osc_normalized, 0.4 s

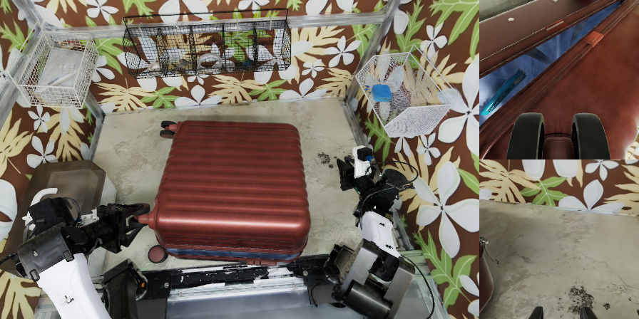R 305 -372 169, 95 21 -24, 21 -98 0, 22. L 134 238 255, 55 -53 -65, 72 -10 69, 46. Camera -112 -14 888, 53 -3 -85, -7 -100 -2

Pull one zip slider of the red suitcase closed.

[0.000, 0.000, 0.000, 0.000, 0.000, 0.000, 0.53, 0.008, 0.004, -0.002, 0.008, -0.009, 0.006, 0.94]
